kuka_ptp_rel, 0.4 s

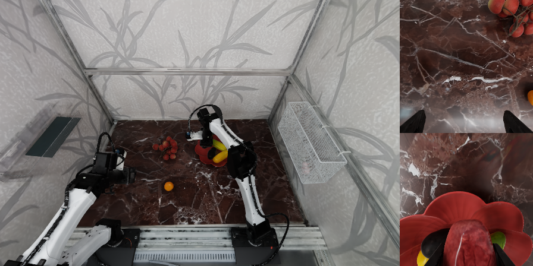R joints 24 135 126 -69 -3 -65, 462 -91 102, 17 14 -98, 99 -2 17, 49. L joints -7 51 44 -50 -4 -6, 237 283 168, 56 0 -83, -1 -100 -1, 84. Camera -128 -59 888, 65 -1 -76, 0 -100 1

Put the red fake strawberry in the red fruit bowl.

R: PTP_REL {A1 -1.76, A2 3.46, A3 -0.85, A4 4.21, A5 -0.57, A6 -1.98}
R: GRIP(43.6)
L: GRIP(84.7)
